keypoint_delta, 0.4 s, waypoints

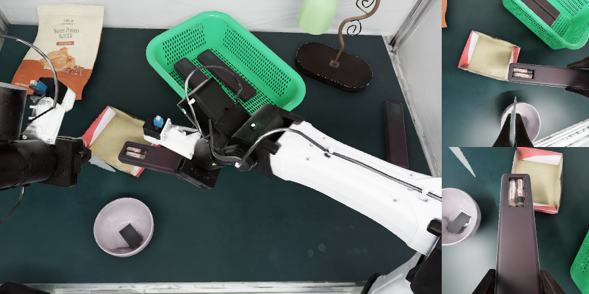R -39 577 269, -49 85 20, 32 -4 95, 47. L -203 500 243, 31 81 50, 95 -23 -22, 4. Camera 728, 4 88 47, 100 -5 0

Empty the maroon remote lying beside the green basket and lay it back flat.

R485557518482468573459473484 L507499554506479525517470532
